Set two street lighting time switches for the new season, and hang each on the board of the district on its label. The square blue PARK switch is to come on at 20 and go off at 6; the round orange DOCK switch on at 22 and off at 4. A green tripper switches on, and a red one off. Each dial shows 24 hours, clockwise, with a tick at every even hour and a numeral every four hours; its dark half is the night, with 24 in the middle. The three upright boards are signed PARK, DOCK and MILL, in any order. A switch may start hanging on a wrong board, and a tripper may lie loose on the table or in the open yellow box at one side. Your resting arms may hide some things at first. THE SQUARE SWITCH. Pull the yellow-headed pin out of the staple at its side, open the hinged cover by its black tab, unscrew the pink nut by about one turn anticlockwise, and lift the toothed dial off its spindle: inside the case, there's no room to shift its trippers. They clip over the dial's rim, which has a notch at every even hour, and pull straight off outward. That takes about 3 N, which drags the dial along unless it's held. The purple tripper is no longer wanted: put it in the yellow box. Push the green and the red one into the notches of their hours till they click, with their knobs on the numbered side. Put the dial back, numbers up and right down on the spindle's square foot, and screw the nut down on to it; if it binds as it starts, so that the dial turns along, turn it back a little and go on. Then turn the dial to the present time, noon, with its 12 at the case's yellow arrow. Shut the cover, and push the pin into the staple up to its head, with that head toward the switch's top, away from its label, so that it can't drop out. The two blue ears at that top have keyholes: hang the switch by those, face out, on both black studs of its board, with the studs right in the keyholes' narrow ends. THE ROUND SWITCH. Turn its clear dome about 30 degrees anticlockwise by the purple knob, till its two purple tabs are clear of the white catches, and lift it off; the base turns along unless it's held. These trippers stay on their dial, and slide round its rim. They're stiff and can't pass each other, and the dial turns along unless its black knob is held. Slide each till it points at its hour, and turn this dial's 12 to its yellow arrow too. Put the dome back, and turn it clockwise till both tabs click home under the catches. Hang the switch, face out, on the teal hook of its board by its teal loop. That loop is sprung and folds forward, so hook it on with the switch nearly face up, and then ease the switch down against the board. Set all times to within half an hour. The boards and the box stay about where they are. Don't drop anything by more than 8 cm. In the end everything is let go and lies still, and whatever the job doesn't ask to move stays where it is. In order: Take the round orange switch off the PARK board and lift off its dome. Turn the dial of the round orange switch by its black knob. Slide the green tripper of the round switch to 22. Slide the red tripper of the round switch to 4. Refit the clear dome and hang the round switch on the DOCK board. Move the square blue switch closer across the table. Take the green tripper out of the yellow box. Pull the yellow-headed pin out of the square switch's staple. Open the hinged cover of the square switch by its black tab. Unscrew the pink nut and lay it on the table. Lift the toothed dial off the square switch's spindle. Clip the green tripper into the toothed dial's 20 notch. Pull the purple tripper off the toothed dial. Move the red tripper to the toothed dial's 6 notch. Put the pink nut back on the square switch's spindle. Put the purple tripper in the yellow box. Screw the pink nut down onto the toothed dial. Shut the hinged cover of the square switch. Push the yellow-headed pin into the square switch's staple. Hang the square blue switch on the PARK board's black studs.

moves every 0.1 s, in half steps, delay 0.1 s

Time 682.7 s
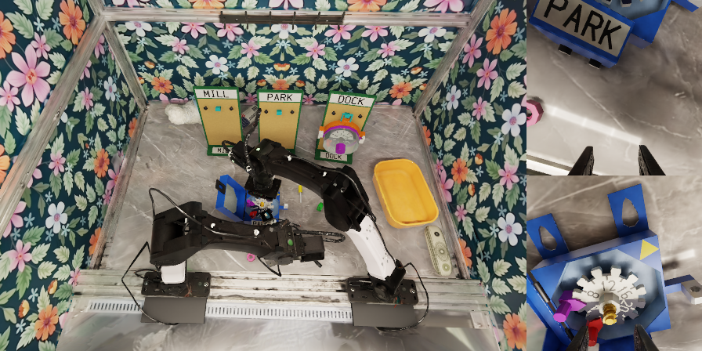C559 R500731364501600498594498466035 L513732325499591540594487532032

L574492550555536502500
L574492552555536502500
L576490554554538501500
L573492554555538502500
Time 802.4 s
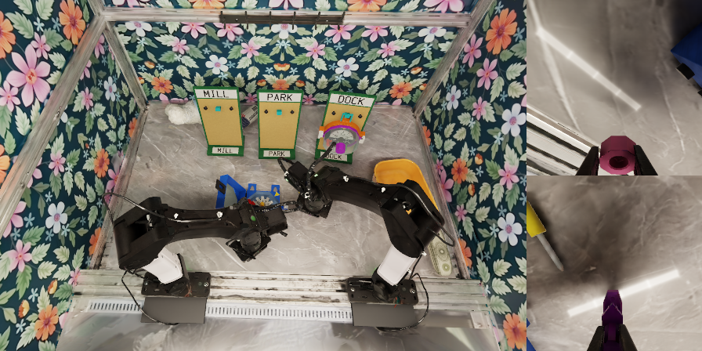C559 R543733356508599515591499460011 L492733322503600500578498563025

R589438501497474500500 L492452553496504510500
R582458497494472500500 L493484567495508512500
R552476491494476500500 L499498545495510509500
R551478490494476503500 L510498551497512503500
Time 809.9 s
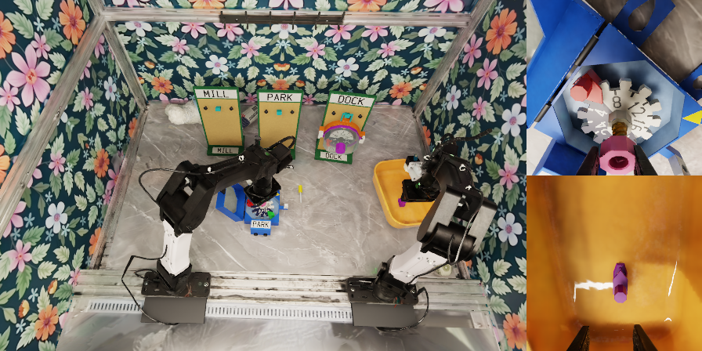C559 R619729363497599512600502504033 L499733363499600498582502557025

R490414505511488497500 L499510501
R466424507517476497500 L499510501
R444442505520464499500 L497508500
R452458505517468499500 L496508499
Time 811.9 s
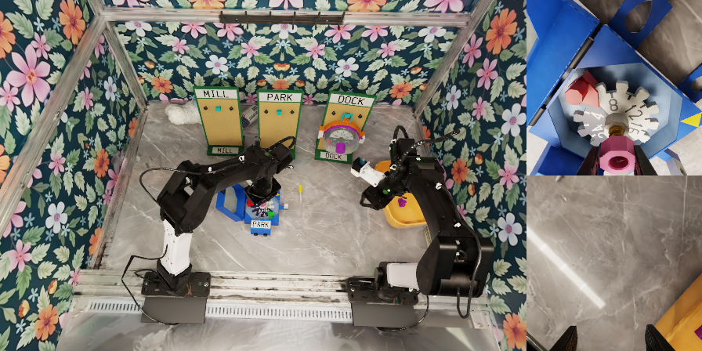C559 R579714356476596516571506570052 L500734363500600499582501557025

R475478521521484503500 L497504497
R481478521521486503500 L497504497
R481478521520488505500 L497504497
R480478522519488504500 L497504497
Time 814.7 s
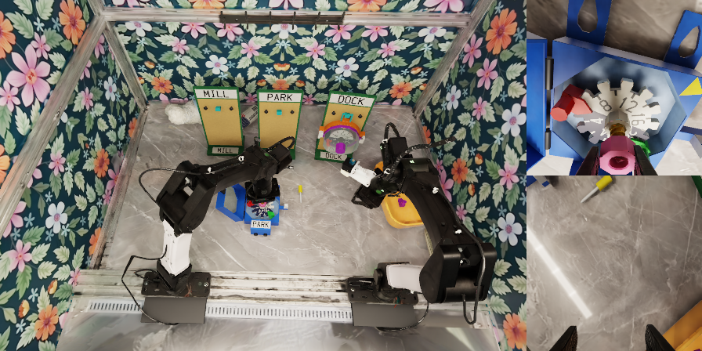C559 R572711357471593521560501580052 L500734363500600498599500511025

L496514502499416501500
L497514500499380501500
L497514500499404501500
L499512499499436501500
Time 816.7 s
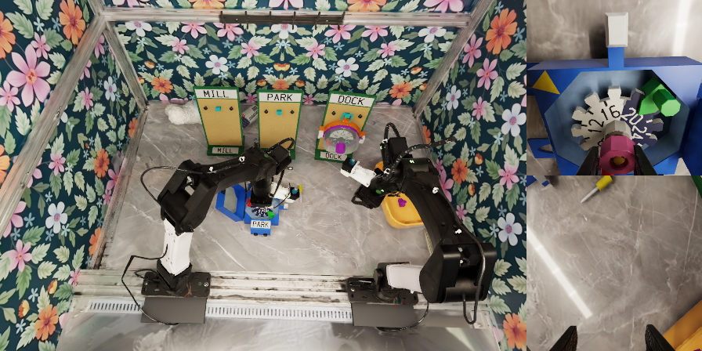C559 R572711357471593521560501580052 L500736363501600498480498402025

L497508500503658503500
L497508500503658503500
L497508500503616503500
L497506500502574504500
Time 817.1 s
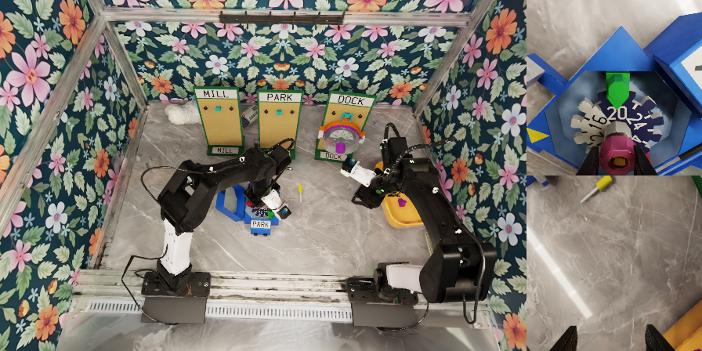C559 R572711357471593521560501580052 L499737363501600498420499440025

L497506500502538504500
L499506501502520504500
L500506500503512503500
L499506501503508503500
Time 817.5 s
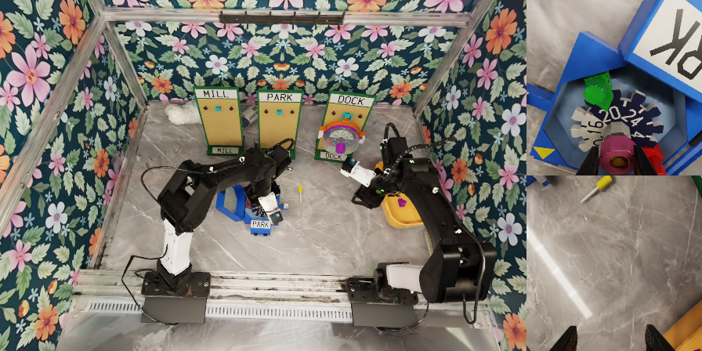C559 R572711357471593521560501580052 L499737363500600498409500458025

L499506501503506503500
L499506501
L500504500
L500502500
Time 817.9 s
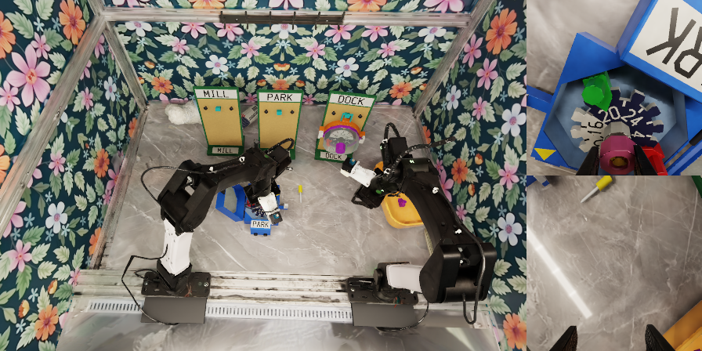C559 R572711357471593521560501580052 L499737363500600498408500460025

L500502500501502501520
L500502500501502501520
L501502499501502501513
L507496498
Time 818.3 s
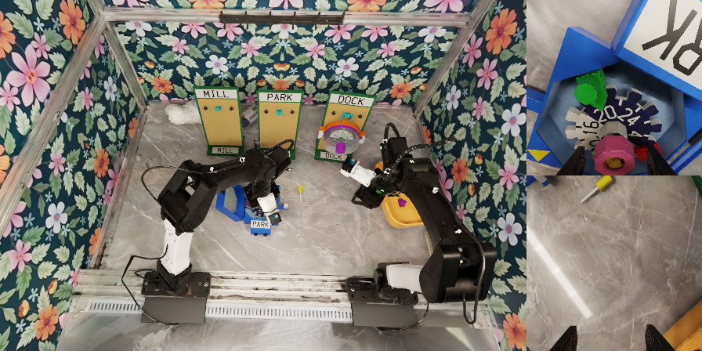C559 R572711357471593521560501580052 L498738363499600499408498460044

L507496498
L508496497
L507494498
L507492498
L506492500499458499500
L506492500500416497500
L504492501500380497500
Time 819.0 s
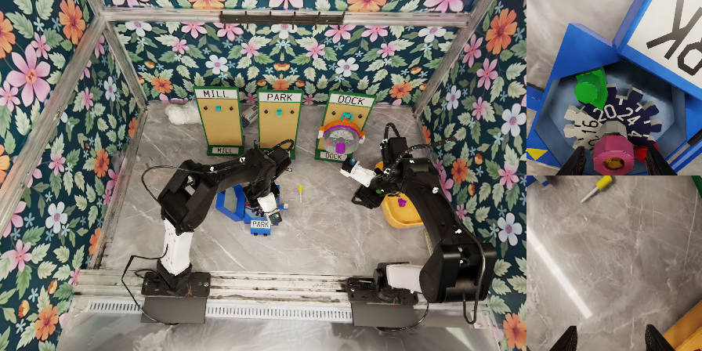C559 R572711357471593521560501580052 L498738363498600500412498453044

L504492498500360497500
L504492498499348499500
L504492498499344499500
L506492500499340499500
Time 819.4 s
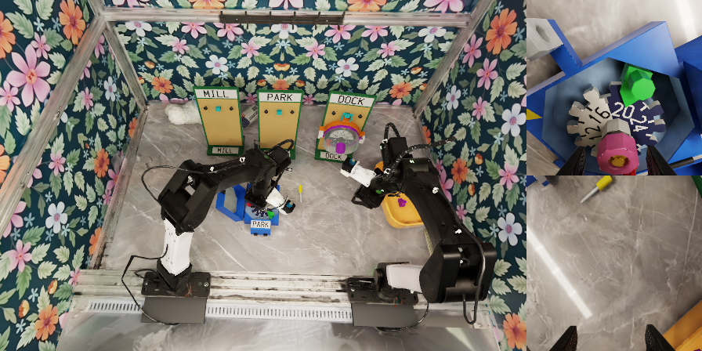C559 R572711357471593521560501580052 L498737363498600500455499411044

L506494500500340497500
L507494501500340497500
L507494501500338497500
L506494500500338497500
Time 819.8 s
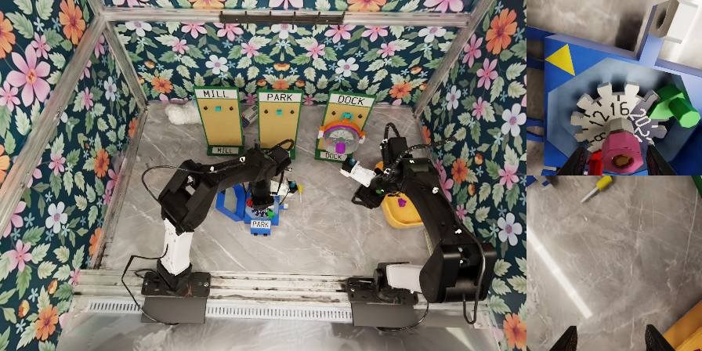C559 R572711357471593521560501580052 L498737363498600499526500404044

L506494500501338499500
L507494501501338499500
L507494501501338499500
L506494503501338499500
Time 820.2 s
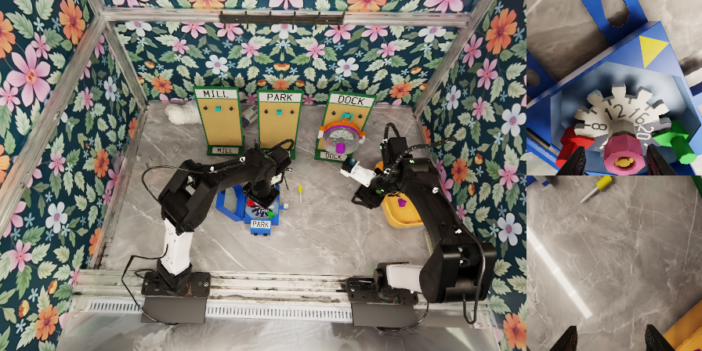C559 R572711357471593521560501580052 L498737363498600498585501447044

L506494503501340499500
L504494504501340499500
L504494504501338499500
L504494504503380500500
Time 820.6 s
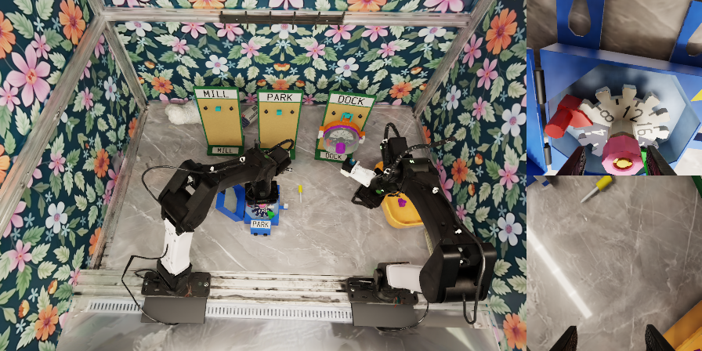C559 R572711357471593521560501580052 L499737362499600497598501518044

L503494506503424500500
L503494506503458500500
L502494507503476500500
L503494506503486500476
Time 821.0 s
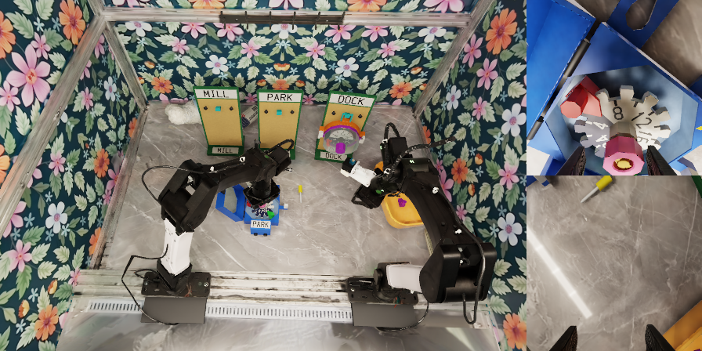C559 R572711357471593521560501580052 L499737362499600497585502553044

L503494506503490500476
L503494506503494500487
L502494504503498500494
L500494506503500500494
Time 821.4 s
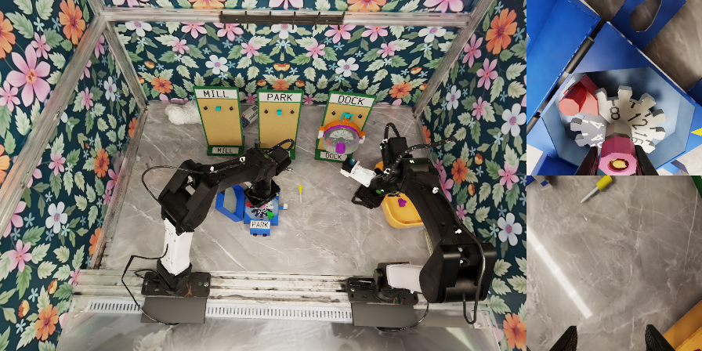C559 R572711357471593521560501580052 L499737363500600497582502558026

L499496504503502500494
L500496503503502500504
L500496503
L500496503
L499496504
L497500500500502500500
L497506497499502501500
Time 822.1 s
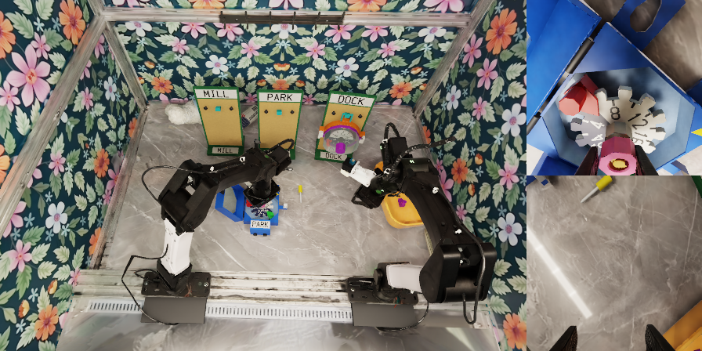C559 R572711357471593521560501580052 L499737363499600498581502558026

L494512495497502503500
L494512495
L494512495
L494512495
L494512495496548502500
L494512495496594502500
L495512493496632502500
L495512493496652502500
L494512495494660500500
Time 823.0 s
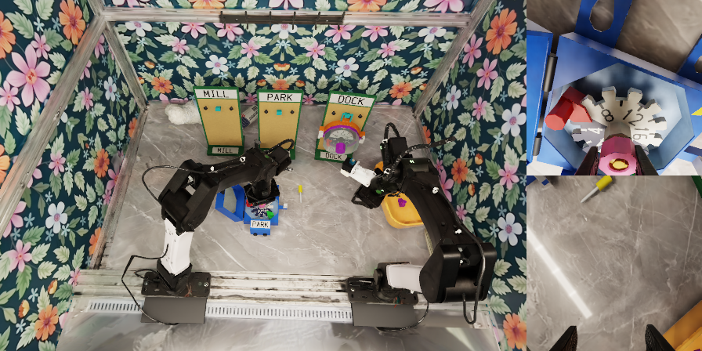C559 R572711357471593521560501580052 L499737363499600498598501522026

L494512495494666500500
L494512495494668500500
L497512494494670500500
L497512494494670500500
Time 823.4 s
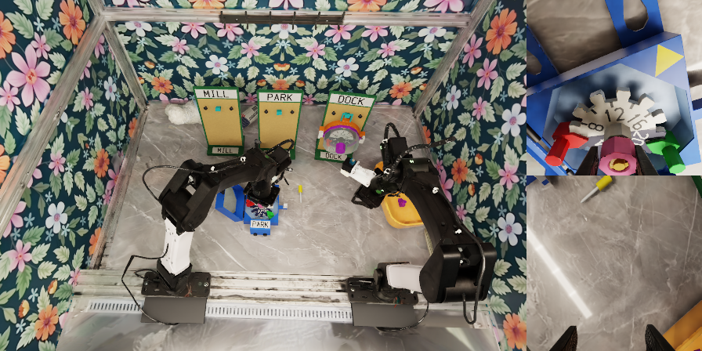C559 R572711357471593521560501580052 L499738363499600498585500447026

L497512494494670500500
L497512494494672500500
L497512494494672500500
L497512494494672500500
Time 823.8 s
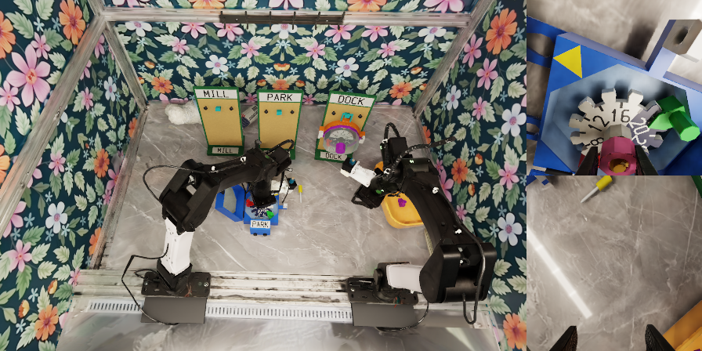C559 R572711357471593521560501580052 L499738363498600498521498402026

L497512494494670500500
L498512493494624500500
L498510493494578500500
L500510492494542500500
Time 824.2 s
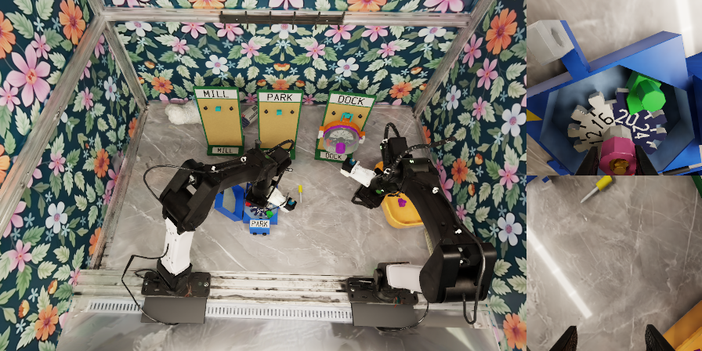C559 R572711357471593521560501580052 L498738363497600499453498412026

L501510490496522499500
L501510490496512499500
L501510490496508499500
L501510490496504499500
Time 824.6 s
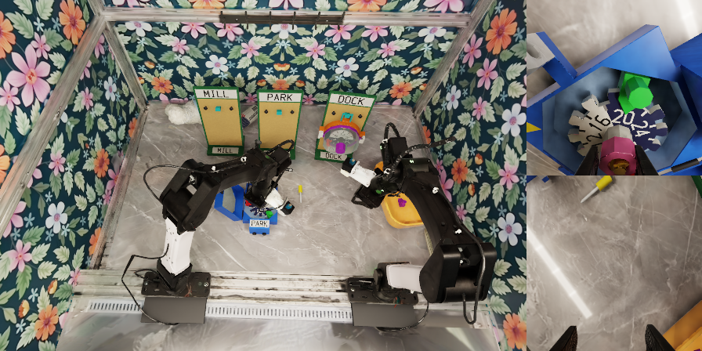C559 R572711357471593521560501580052 L498738364496600500442498419026

L501510490
L500510489
L500510489
L500510489493526499500
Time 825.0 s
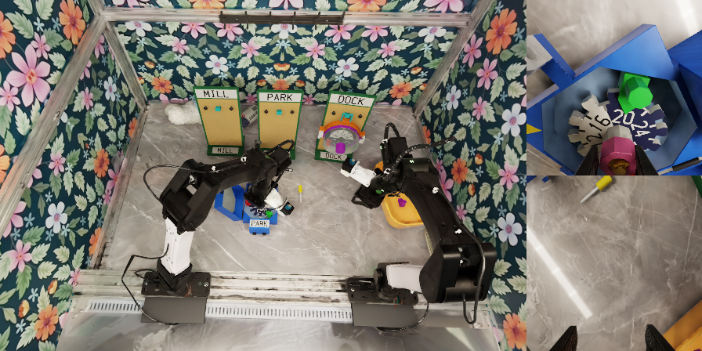C559 R572711357471593521560501580052 L498738364496600500441498420026

L500510489493552499500
L500510489493572499500
L501510490493582499500
L501510490493562499500
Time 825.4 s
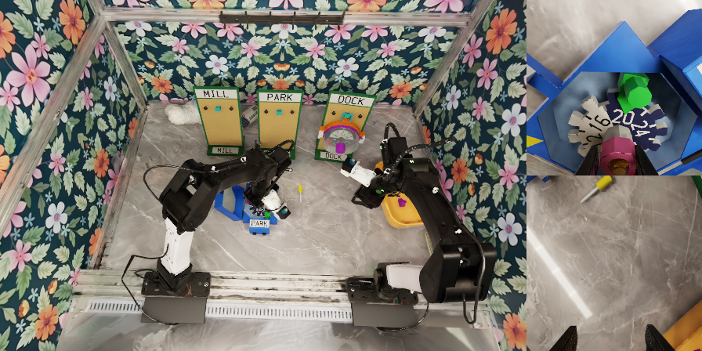C559 R572711357471593521560501580052 L498738364497600500424497435026

L500510489493538499500
L500510489494518500500
L500510489494508500500
L500510489494504500500
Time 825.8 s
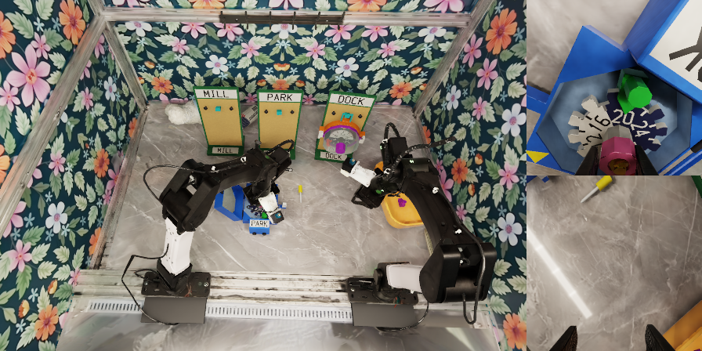C559 R572711357471593521560501580052 L498738364497600500412497452026

L500510489
L500510489
L500510489
L500510489494506500500
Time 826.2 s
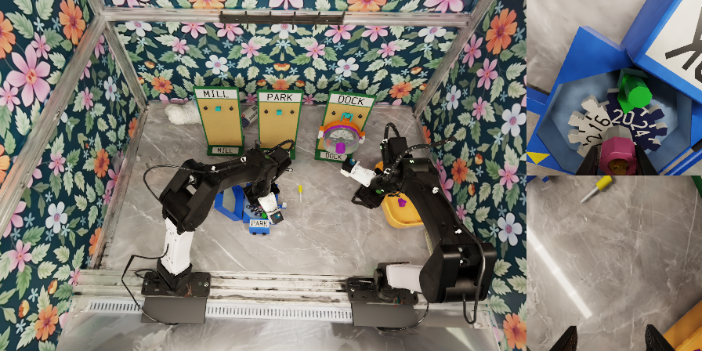C559 R572711357471593521560501580052 L498738364497600500411497454026

L500510489494514500500
L500510489494514500500
L500510489494510500500
L500510489494504500500
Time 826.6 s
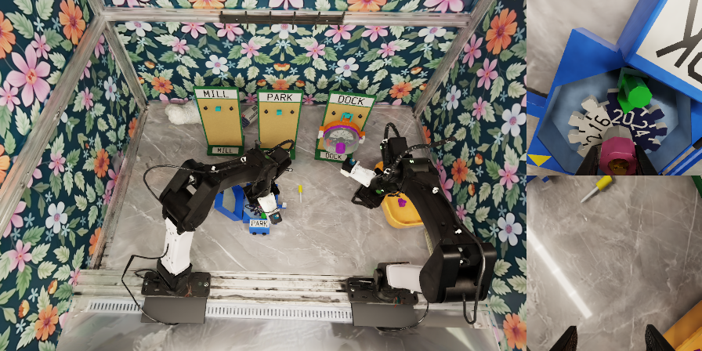C559 R572711357471593521560501580052 L498738364497600500409497458026

L500510489
L500510489
L500510489
L500510489
L500510489
L500506494497500497500
L500502500500500494500
L500502500498500496514
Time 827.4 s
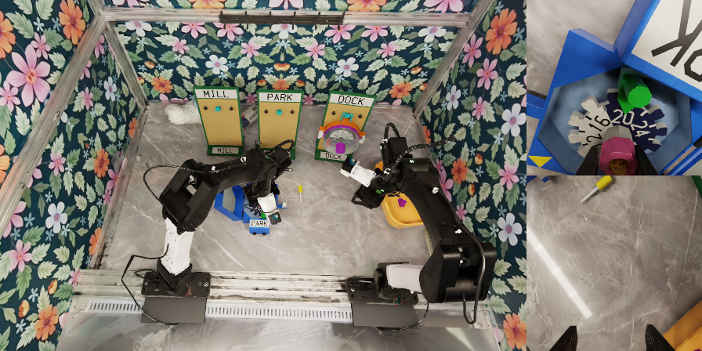C559 R572711357471593521560501580052 L498738364497600500408497460026

L501502499498498496513
L503500497498498496509
L503498500
L503496500
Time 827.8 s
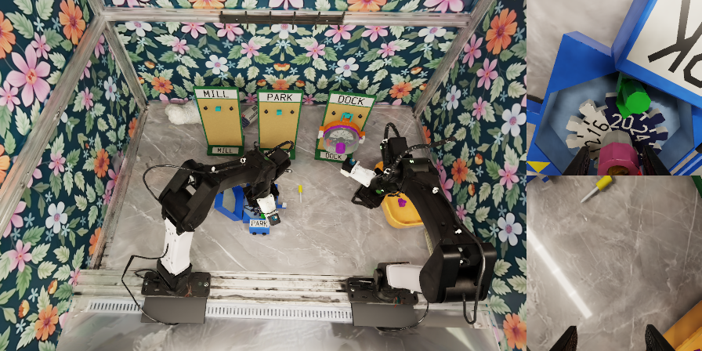C559 R572711357471593521560501580052 L498739363498600500408498461038

L504494501
L504468501
L501442501
L503420503
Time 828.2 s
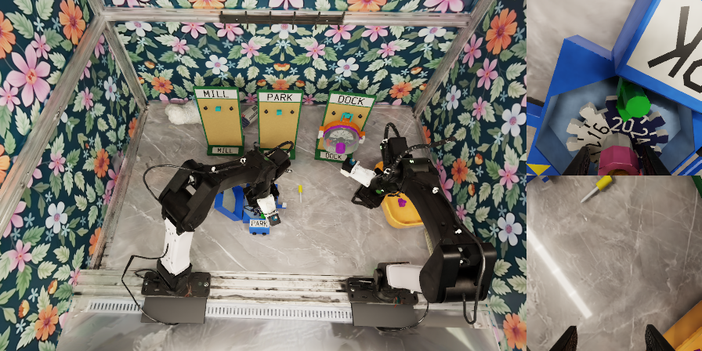C559 R572711357471593521560501580052 L498739363498600499408498461038

L501404501
L497422497501458499500
L493446493500420500500
L491470492497386500500
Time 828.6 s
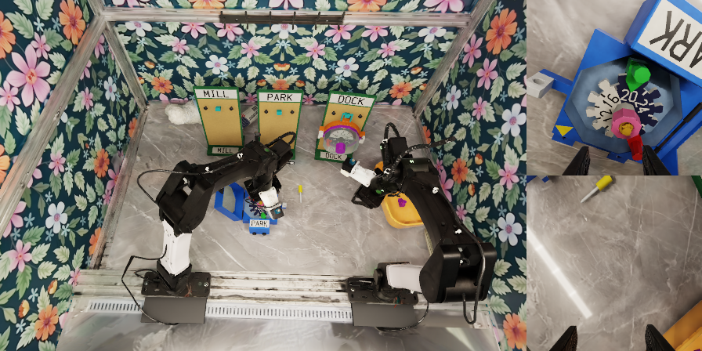C559 R572711357471593521560501580052 L499730364499600500411500455038

L494478495499368501500
L499478499501360499500
L500480503503354500500
L500480503504352498500
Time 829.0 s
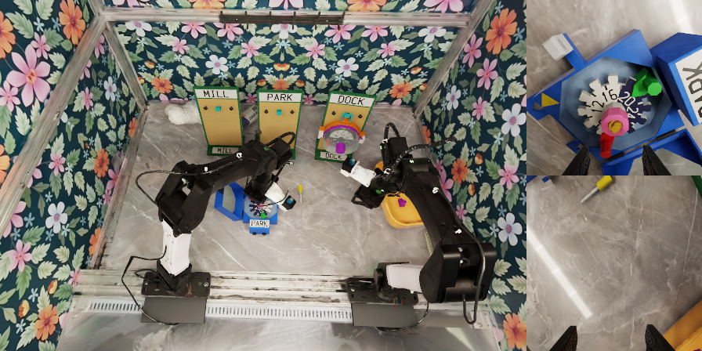C559 R572711357471593521560501580052 L498729363498600498450497413038

L502480504504352498500
L503480506504352498500
L503480506504352498500
L505480507504352498500
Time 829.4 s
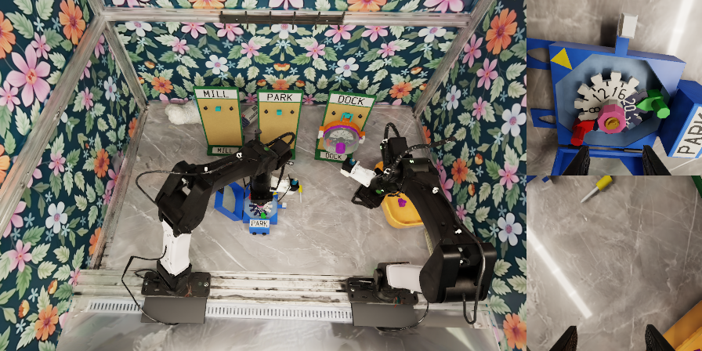C559 R572711357471593521560501580052 L498729362497600497515498401038

L503482508504350498500
L503486494517384491500
L502490483531416485500
L498492473543444480500
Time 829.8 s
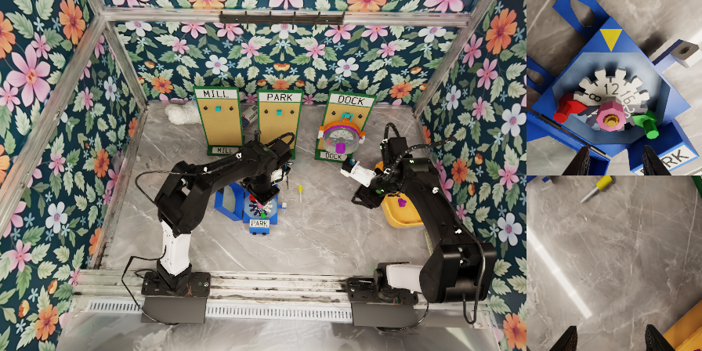C559 R572711357471593521560501580052 L498729361498600497570499428038

L509484478551458477500
L517484494558462475511
L518488501560464474511
L516490501560464474517
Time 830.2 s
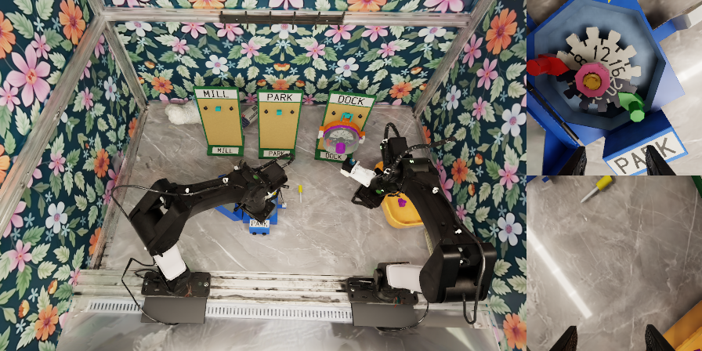C559 R572711357471593521560501580052 L495731351504599514581505441046

L514486502561464472511
L516480504563464471517
L513484498560464471511
R470496503501496501500 L510488498551466474517
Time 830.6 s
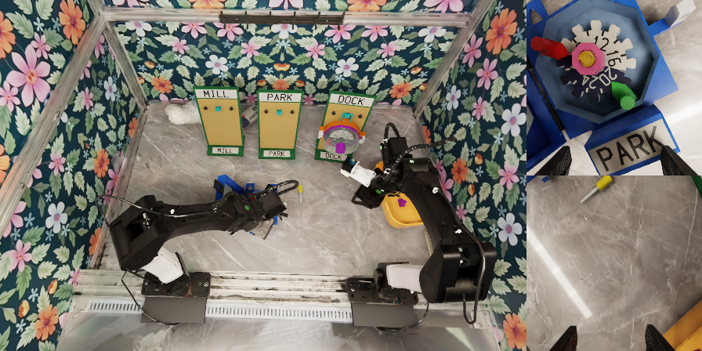C559 R572711357471593521560501580052 L496733345510592539587511452067

R441492505503490506500 L507488501547468476511
R417488507503486508500 L506482508546468477506
R435488511503492506500 L508474515539474476500
R434484515505494507500 L508472512539474476511
